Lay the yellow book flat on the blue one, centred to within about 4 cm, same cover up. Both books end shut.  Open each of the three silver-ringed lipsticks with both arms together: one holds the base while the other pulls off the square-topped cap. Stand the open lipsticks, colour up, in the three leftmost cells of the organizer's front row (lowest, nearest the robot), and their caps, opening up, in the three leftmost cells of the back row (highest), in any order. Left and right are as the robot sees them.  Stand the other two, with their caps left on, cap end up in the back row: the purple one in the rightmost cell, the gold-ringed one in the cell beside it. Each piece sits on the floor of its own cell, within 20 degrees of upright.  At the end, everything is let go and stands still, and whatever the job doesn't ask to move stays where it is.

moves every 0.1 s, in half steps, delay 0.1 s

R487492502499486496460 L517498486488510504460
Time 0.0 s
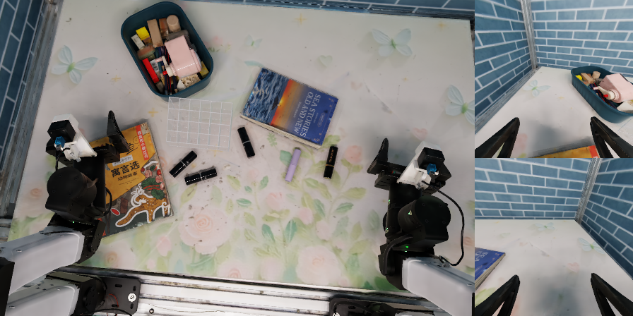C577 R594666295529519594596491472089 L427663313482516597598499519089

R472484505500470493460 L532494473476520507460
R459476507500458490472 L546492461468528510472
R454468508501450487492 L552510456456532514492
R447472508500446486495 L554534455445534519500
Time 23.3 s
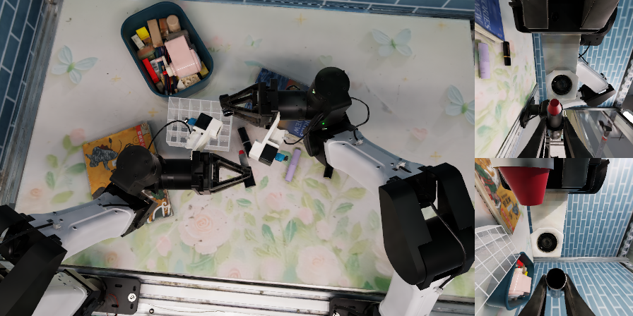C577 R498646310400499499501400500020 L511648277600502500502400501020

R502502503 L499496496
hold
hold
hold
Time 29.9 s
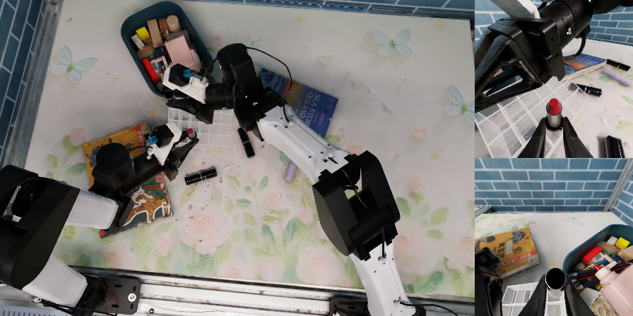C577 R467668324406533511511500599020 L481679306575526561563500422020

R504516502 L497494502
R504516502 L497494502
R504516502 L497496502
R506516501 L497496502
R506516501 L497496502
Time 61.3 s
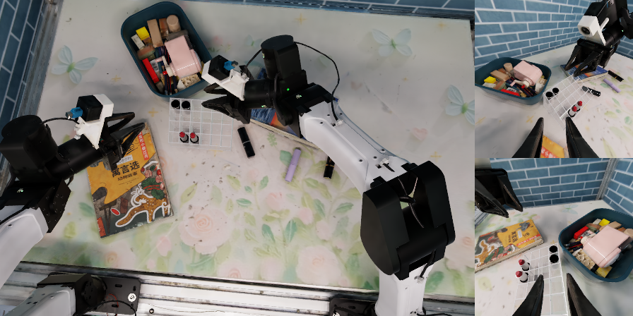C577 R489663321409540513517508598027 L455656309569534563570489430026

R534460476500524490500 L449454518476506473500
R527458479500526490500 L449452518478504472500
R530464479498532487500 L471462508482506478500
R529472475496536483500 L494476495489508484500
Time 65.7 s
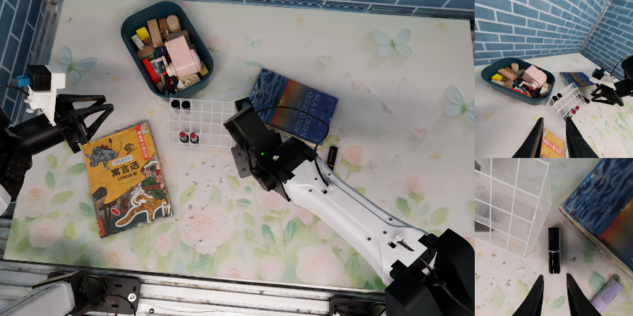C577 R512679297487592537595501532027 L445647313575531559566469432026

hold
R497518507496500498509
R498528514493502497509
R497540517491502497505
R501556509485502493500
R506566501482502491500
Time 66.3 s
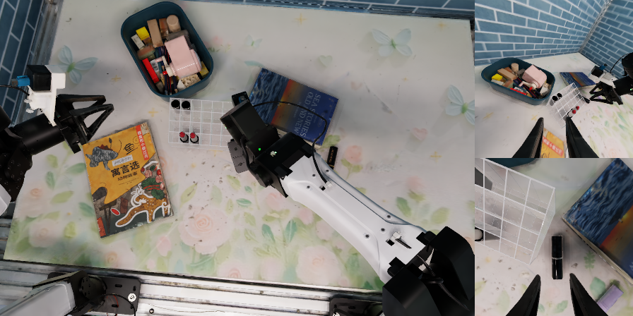C577 R510678300485591539595502532035 L445647313575531559566469432026

R510556498483502493500
R511550495487502495500
R511548492487502495500
R511554492488500494500
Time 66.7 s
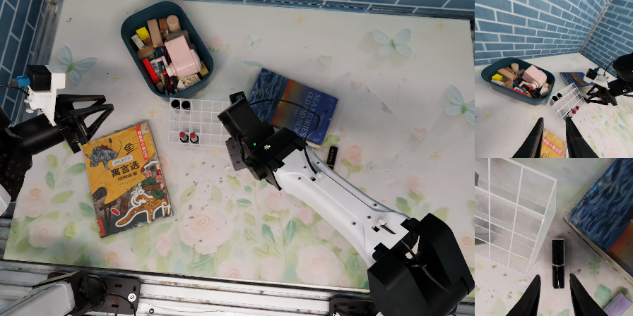C577 R510682301487592536595501532035 L445647313575531559566469432026

R511558492488500494500
R510554493488500494500
R510548493489502495500
R510544493489502495500
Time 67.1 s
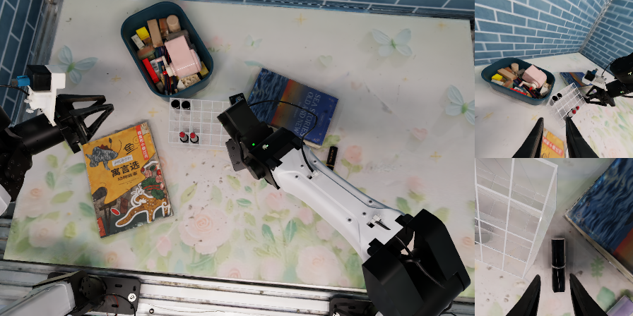C577 R510684301487593535595501532035 L445647313575531559566469432026

R510540493491500497500
R510540493491500497500
R511538495491500497500
R510536493492502496500
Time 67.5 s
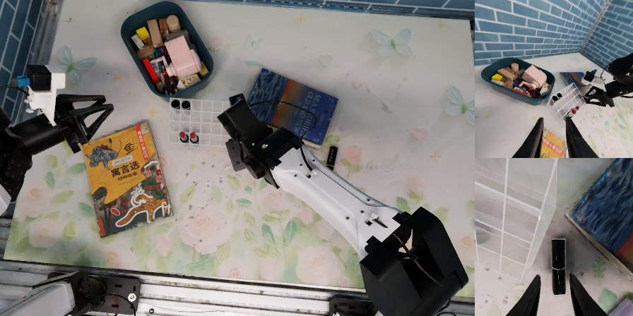C577 R510685301487593534595501531035 L445647313575531559566469432026

R508524494495500496500
R504512495
R502504496
R504504495
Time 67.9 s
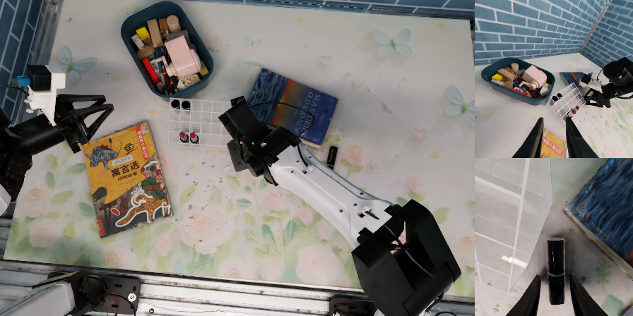C577 R511689301489594532595501531035 L445647313575531559566469432026

R504504495
R502502496
hold
hold
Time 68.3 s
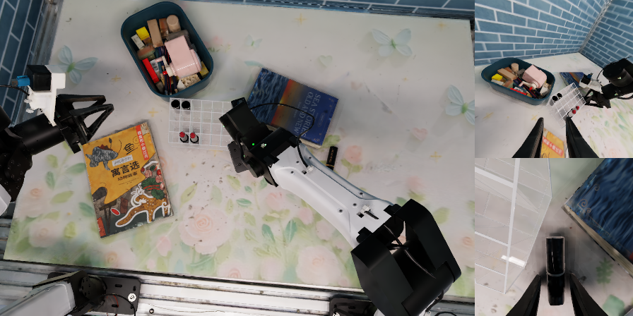C577 R511689300489594531595501531035 L445647313575531559566469432026

hold
R500498500500500500494 L500500500499500498531
R500498500500500500494 L500500500499500498531
R500498500500500500488 L500500500499500498517
R500498500500500500488
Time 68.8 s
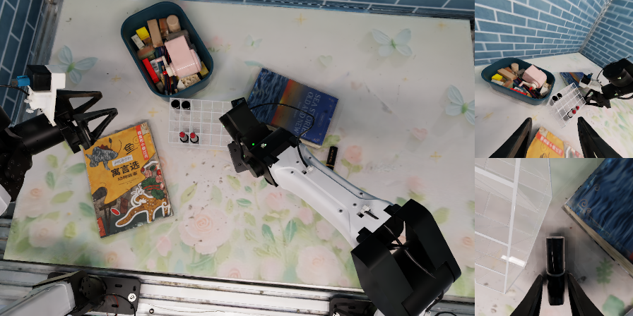C577 R511689300489594531595501531028 L445647313575531559566469432057

R500498500500500500488
R500498500500500500489
R500498500500500500489
R500498500500500500494
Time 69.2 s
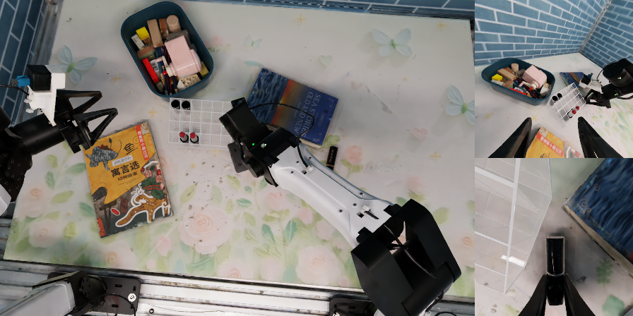C577 R511689300489594531595501531019 L445647313575531559566469432057

R500498500500500500494
R499468498509500503494
R497438500517500507504
R497408500527500511500
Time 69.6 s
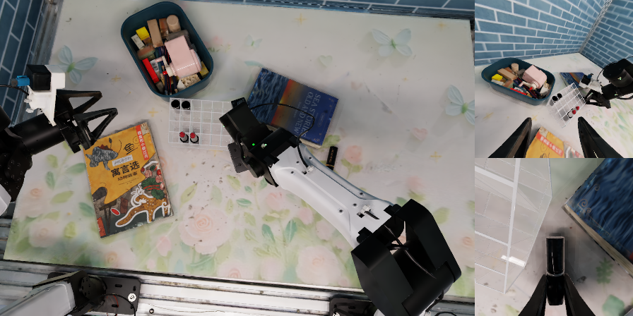C577 R511689300489594531595501531020 L445647313575531559566469432057

R494410509527502511500
R493404515528506522500
R495408511526510533500
R502418503520514542500
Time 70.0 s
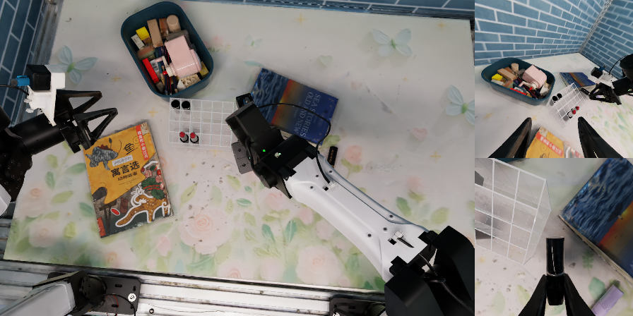C577 R512678299484590540595503531020 L445647313575531559566468432057

R493416505518516553500
R492424513515518560500 L523500498516508501500
R489434512511516561500 L547500497531514505500
R487438509507516563500 L564498497543520506500
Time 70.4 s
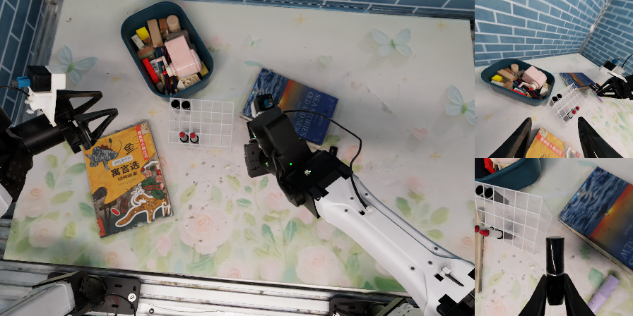C577 R515671297470584546595521524020 L446648312576529558565470430057

R484436509507514563500 L568486504552522508500
R484432509508514565500 L563478510559520508500
R484430509510514566500 L561478511561518507500
R484428509510514566500 L565480509561518507500
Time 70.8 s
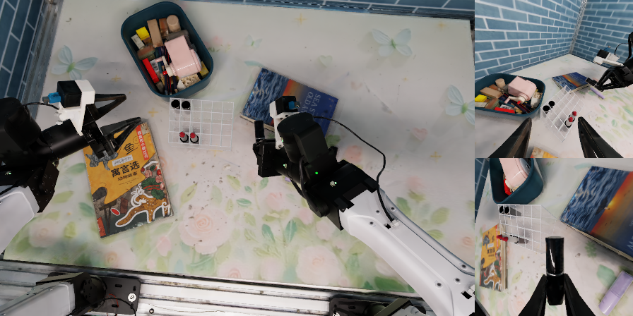C577 R517668296455575548588544515020 L457649311582520554557488418057

R484426509510514566500 L565476509562518505500
R485422510510514566500 L563472510562516505500
R487420509511514568500 L562474508565516506500
R490418510512514567500 L561476507565514506500
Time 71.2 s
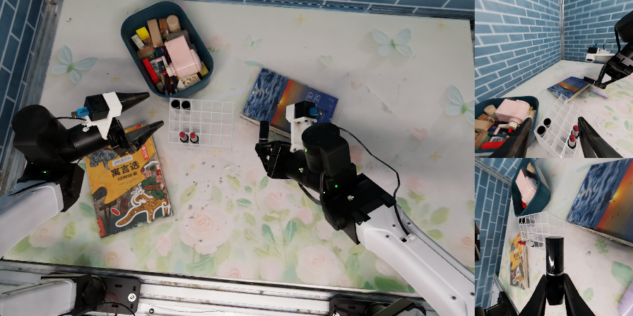C577 R517664295440560553573569505020 L470648310589507546545513411057

R491416508512514567500 L561480504565514506500
R491412508512514567500 L562478505565514506500
R493408507515514567500 L562476508565514506500
R495408506515514567500 L562472513567514505500
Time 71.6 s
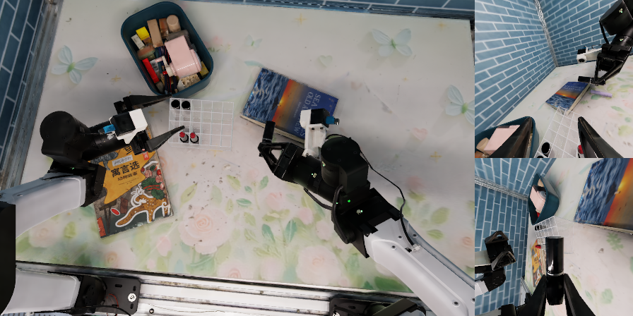C577 R518661294431544558552585498020 L480649309593499536534536413057

R497406507515514567500 L562474513568514504500
R499404506515512567500 L565478509567514505500
R500404503515512567500 L565484506564514504500
R503410500514512566500 L565484506562514505500
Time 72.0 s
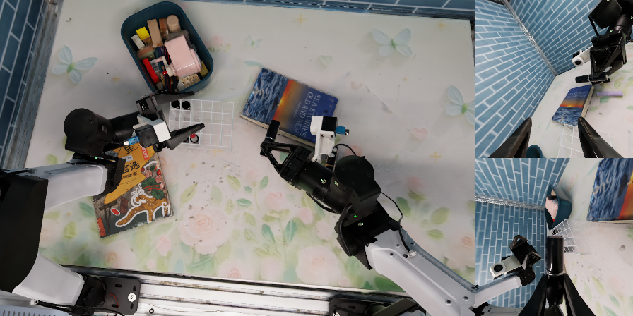C577 R519656293427527563531595495020 L489647309596493525525558422057

R504418499511514565500 L565488506561514504500
R503430500513510550500 L565492506559516505500
R502436503514508534500 L567498505557516504500
R501444504515504521500 L564500504555516506500
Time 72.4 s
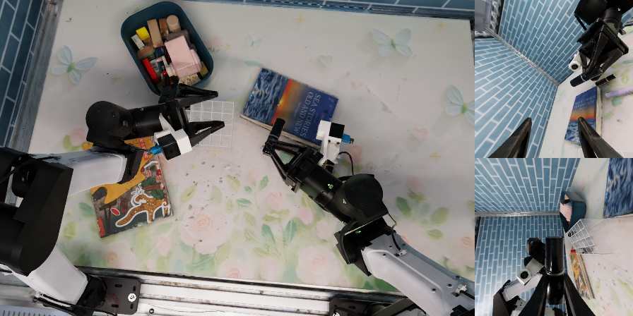C577 R520651293427510568507600493020 L499645308599489511516579440057

R498456501513502515500 L563504503555514506500
R497466500512502511500 L556508500553514507500
R497470500511502509500 L552512498549514507500
R499478498509500506500 L536516502533510506500
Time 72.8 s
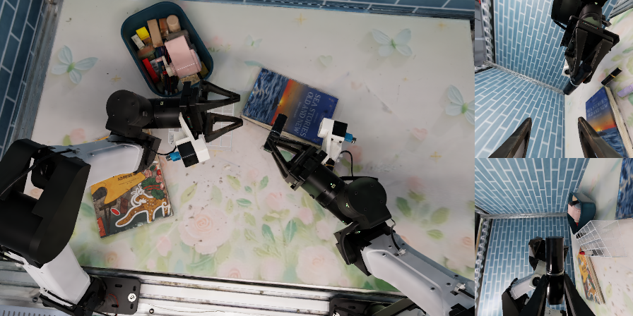C577 R520647293428503569501600496020 L509643307599489498509593465057

R499488498 L531518503529508507500
L529520504526508506500
L531518503526508506500
R500504500 L525516504518506505500
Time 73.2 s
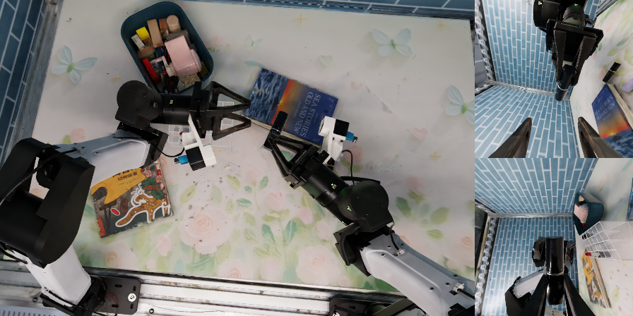C577 R519645293428499569499600500020 L512643305599492489506598482057

R500504500 L522518504515504507500
L522516504515504507500
L527512503518506505500
L527506501521506505500
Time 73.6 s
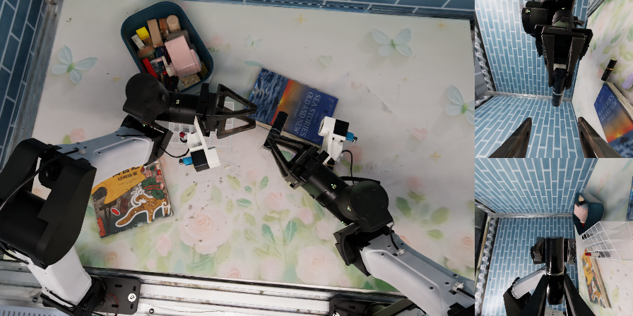C577 R519645293428499569499600500020 L515645304599495484504600492057

L524504503517504503500
L516506506509502503500
L512502506
L508500509
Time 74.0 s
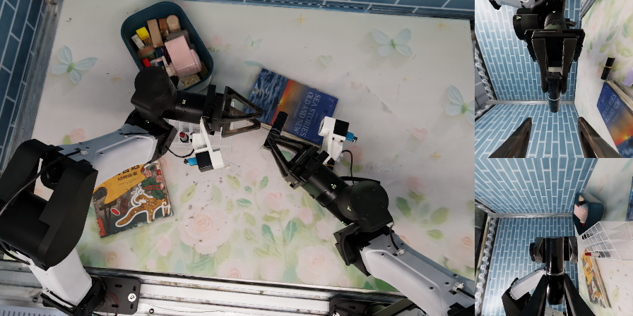C577 R519645293428499569499600500020 L517646303598498481503600500057

L508498509
L508498509
L508498509
L506500505
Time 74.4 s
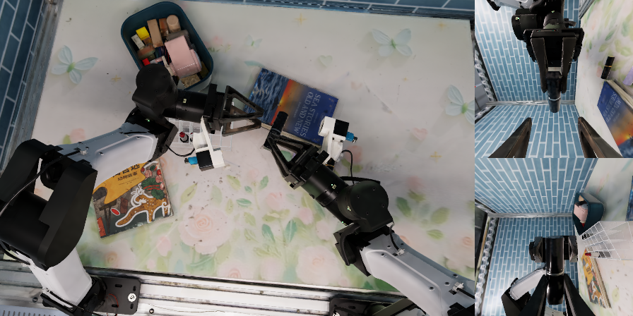C577 R519645293428499569499600500020 L517645304598498480502600501057

L503500505
L501502504
L501500504
hold
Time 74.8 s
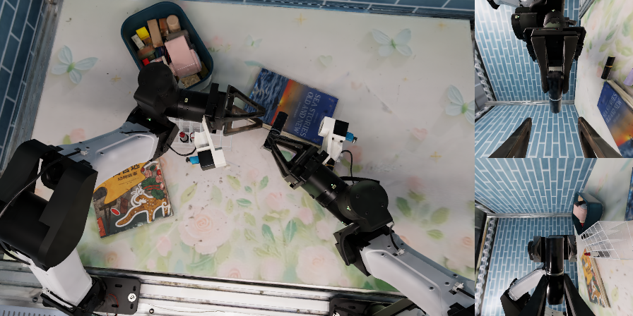C577 R519645293428500569499600499020 L518646304598498480502600501057

hold
hold
hold
L513502494500500500495
L524502488500500500495
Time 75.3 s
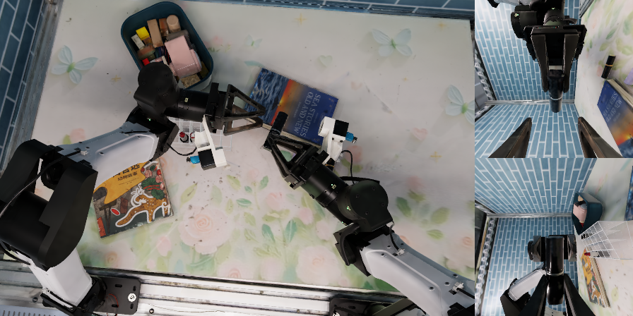C577 R519645293428500569499600499020 L518645304598498481502600501056

L530502487500500500495
L523502491500500500495
L517504496500498500495
L513506498500498500495
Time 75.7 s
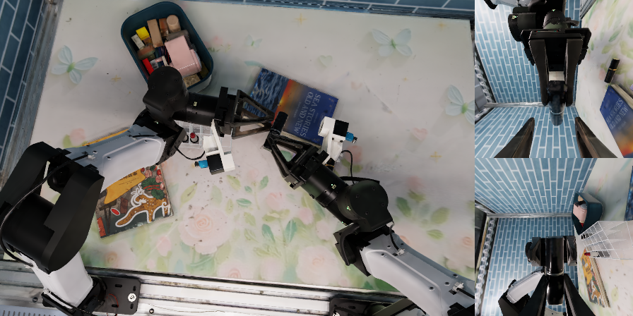C577 R519645293428500569499600499020 L522645302598498480502600501049

L517506496498498501495
L518506495498500501495
L518508495498498501495
L515508497500498500495
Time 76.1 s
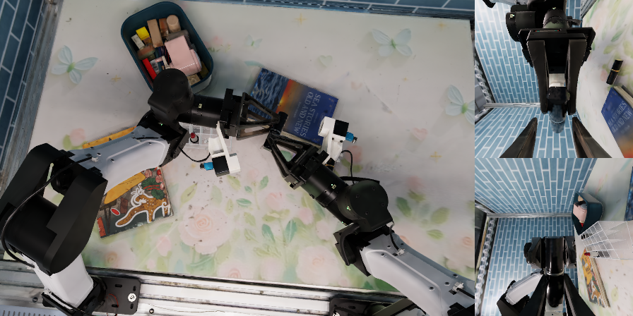C577 R519645293428500569499600499020 L525645301598498481502600501042

L509510499498498501495
L504510499498500501495
L501510502498500501495
L501510502498500501495
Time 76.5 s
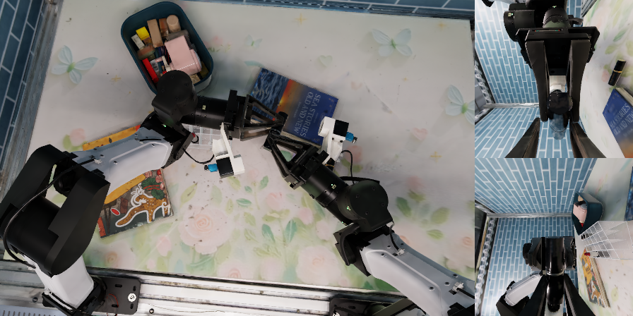C577 R519645293428500569499600499020 L526645301598498481502600501035

L501510502498500501495
L501510502498500501495
L500508500500500500495
L500504500500500500495
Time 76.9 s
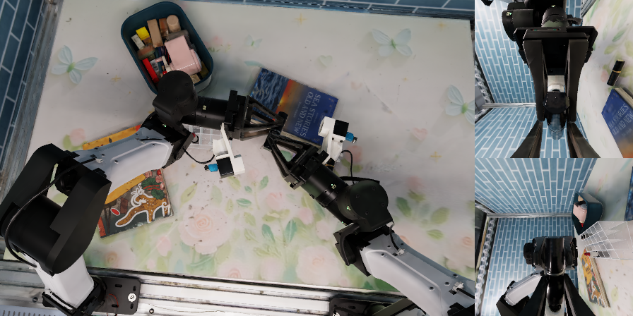C577 R519645293428500569499600499020 L526646301598498481502600500027

L500500500500500500495
L500500500502500499495
L500500500502500499495
L500500500502500499495
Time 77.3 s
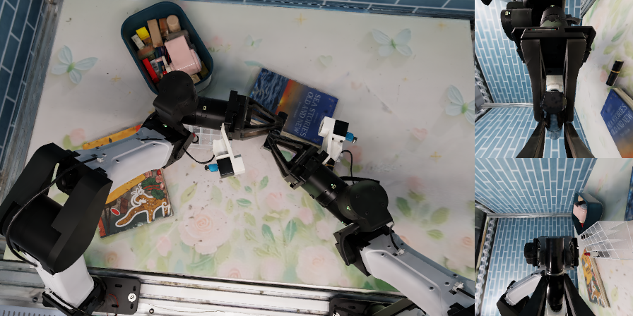C577 R519645293428500569499600499020 L526646301598498481502600500020

L500498500502500499495
L499498498502500499495
R501500502500488500514 L500498500500500500495
R503500500500474500510 L500500500500500500508
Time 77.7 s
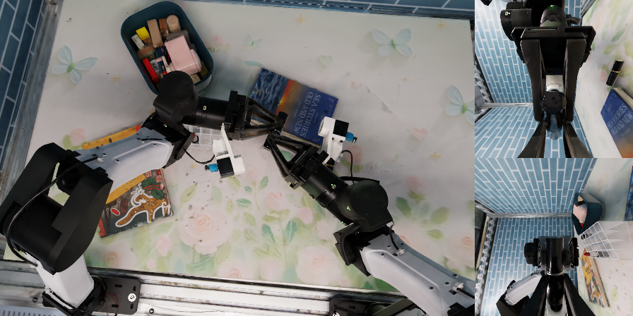C577 R519645293428500569499600499021 L526646301598498481502600500019

R500500500500462500506
R496494498502456499500
R488492489503450500500
R484494484502446499500
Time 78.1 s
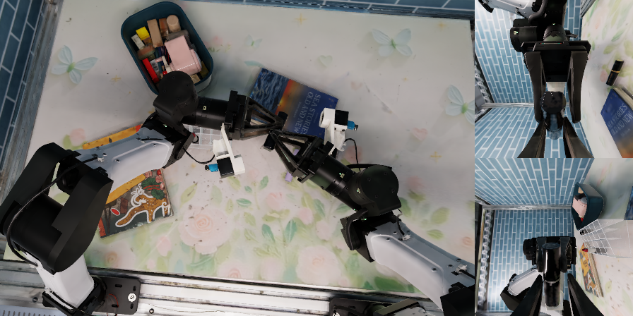C577 R521646295419500558500600499030 L526646301598498481502600501019

R486498483499446498500
R490498482499446498500
R492498481499446498500
R492498481499446498500
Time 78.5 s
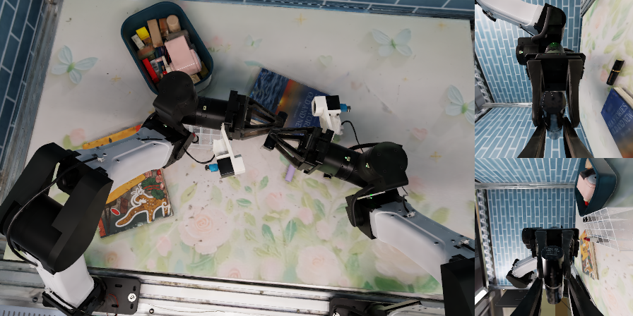C577 R520646295407500537500600499030 L526646301598498481502600501020

R493498483499460498500
R497502485497476500500
R500504486497486500500
R501504494497494500500
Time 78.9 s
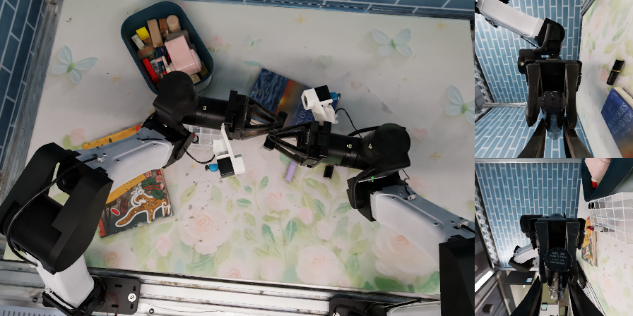C577 R519645294402500520500600500030 L526646301598498482502600501020

R502504499
R504502502
R502502503
R502502503
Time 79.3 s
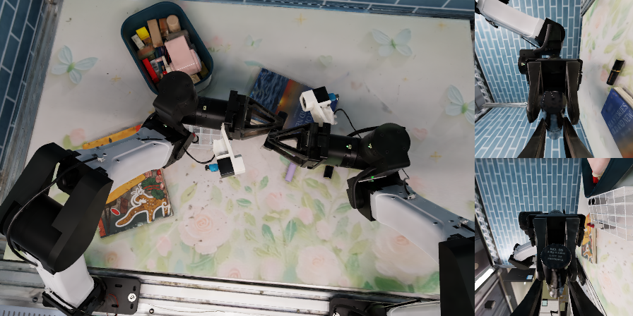C577 R519645293402500518500600500030 L526646301598498482502600501020

hold
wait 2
R500500503497500500495 L500498500500500500505
R501500502497500500495
R500500500498500501490
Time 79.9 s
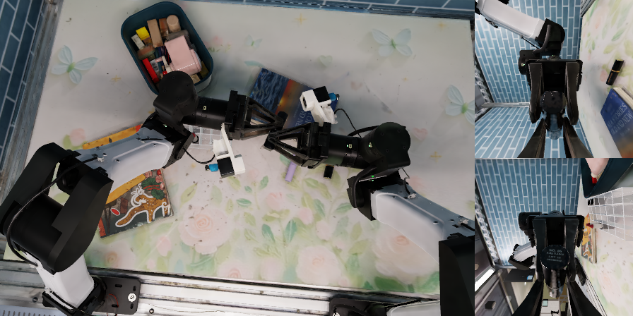C577 R519645293402500518500600499027 L526646301598498482502600500020

R500500500500500500490
R499500498500500500490
R499498498500500500490
R499498498502500499495
